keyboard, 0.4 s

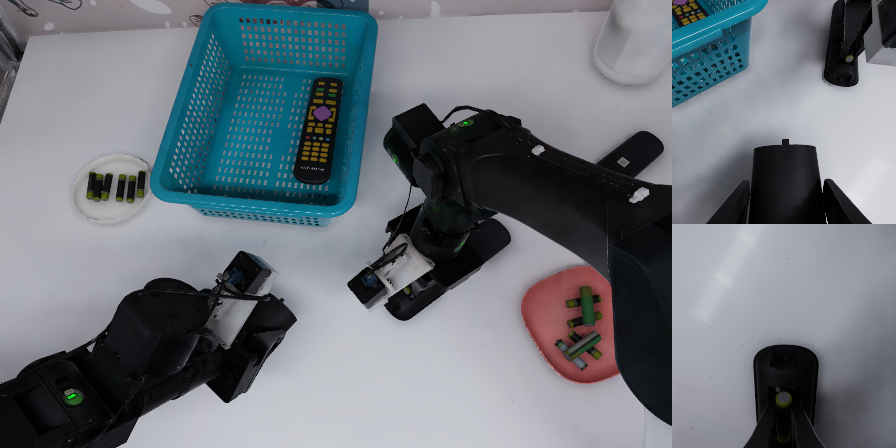R 78 686 284, -17 97 -15, -59 2 81, 9. L -111 641 217, 49 68 54, 74 -1 -67, 49. Camera 724, -3 88 47, 100 3 0

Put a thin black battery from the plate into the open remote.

R> a1 f1 w1 x9 L> x3
